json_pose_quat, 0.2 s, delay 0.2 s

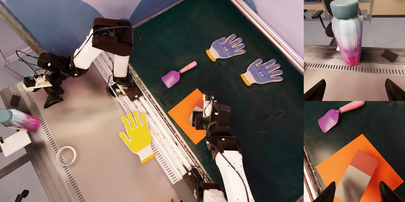R 183 -35 108, 30 54 -79, 86 -51 -2, 72. L -356 403 121, -91 -11 -39, -10 99 -5, 98. Camera -103 -73 898, 16 24 -96, 83 -56 0
{"right": {"position": [0.183, -0.035, 0.108], "rotation": [0.169, -0.824, -0.464, -0.279], "gripper": 0.072}, "left": {"position": [-0.356, 0.403, 0.121], "rotation": [0.549, 0.028, -0.834, 0.048], "gripper": 0.098}}

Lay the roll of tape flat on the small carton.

{"right": {"position": [0.188, -0.028, 0.135], "rotation": [0.187, -0.803, -0.462, -0.326]}, "left": {"position": [-0.387, 0.395, 0.133], "rotation": [0.582, 0.040, -0.811, 0.039], "gripper": 0.099}}
